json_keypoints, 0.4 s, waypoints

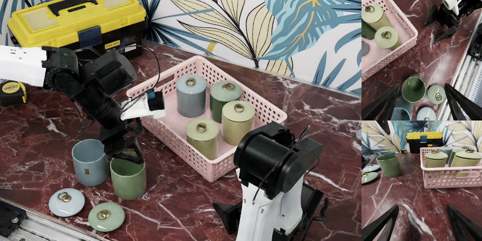R 243 -201 43, 44 86 -26, 89 -46 -1, 89. L 194 3 164, 23 -48 -84, -88 -47 3, 89. Camera -595 -475 1060, 67 32 -67, 42 -91 -1
{"right": {"points": [190.5, -304.3, 74.1, 194.6, -176.2, 43.5, 291.6, -226.1, 42.0]}, "left": {"points": [166.5, 61.0, 264.8, 146.5, -22.5, 165.0, 242.4, 28.3, 162.3]}}

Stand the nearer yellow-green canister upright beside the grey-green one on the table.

{"right": {"points": [190.5, -304.3, 74.0, 194.5, -176.1, 43.5, 291.7, -226.2, 41.7]}, "left": {"points": [311.6, -25.4, 246.6, 312.4, -99.6, 137.6, 383.7, -16.7, 136.6]}}
